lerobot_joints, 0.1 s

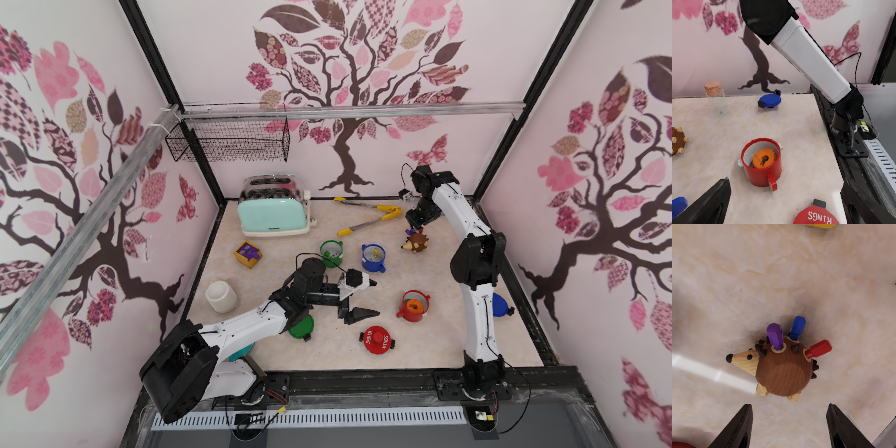R joints 11 134 135 -81 6 -21, 480 -234 134, 18 -7 -98, 49 -86 15, 53. L joints -44 73 34 22 46 13, 169 -26 212, -2 -98 -20, -100 2 -4, 76. Camera -139 68 879, 65 0 -76, -2 -100 -1
{"right_j1.pos": 10.7, "right_j2.pos": 134.2, "right_j3.pos": 134.8, "right_j4.pos": -81.3, "right_j5.pos": 5.8, "right_j6.pos": -20.9, "right_grip.pos": 56, "left_j1.pos": -44.2, "left_j2.pos": 72.9, "left_j3.pos": 34.3, "left_j4.pos": 22.3, "left_j5.pos": 46.4, "left_j6.pos": 13.1, "left_grip.pos": 80}

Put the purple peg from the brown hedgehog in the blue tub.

{"right_j1.pos": 11.2, "right_j2.pos": 137.1, "right_j3.pos": 137.7, "right_j4.pos": -78.9, "right_j5.pos": 2.2, "right_j6.pos": -28.6, "right_grip.pos": 55, "left_j1.pos": -44.2, "left_j2.pos": 72.9, "left_j3.pos": 34.3, "left_j4.pos": 22.3, "left_j5.pos": 46.4, "left_j6.pos": 13.1, "left_grip.pos": 80}
